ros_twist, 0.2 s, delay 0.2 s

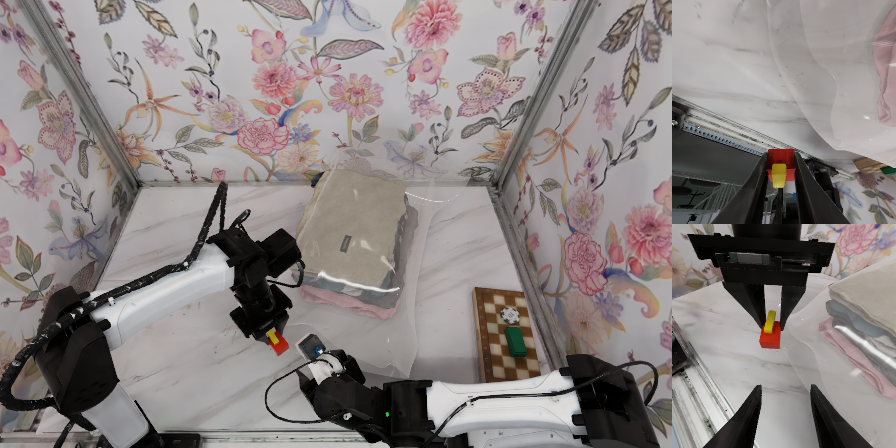R 126 -18 143, 65 56 -51, 67 -74 3, 53. L 189 65 141, -16 -13 -98, 64 -77 -1, 27. Camera -133 -67 876, 64 0 -77, 0 -100 -1

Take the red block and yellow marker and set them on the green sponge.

right_twist: {linear: {x: -0.015, y: 0.024, z: -0.010}, angular: {x: 0.01, y: -0.03, z: 0.02}}
right_gripper: {position: 0.054}
left_twist: {linear: {x: 0.000, y: 0.000, z: 0.000}, angular: {x: 0.00, y: 0.00, z: 0.00}}
left_gripper: {position: 0.016}
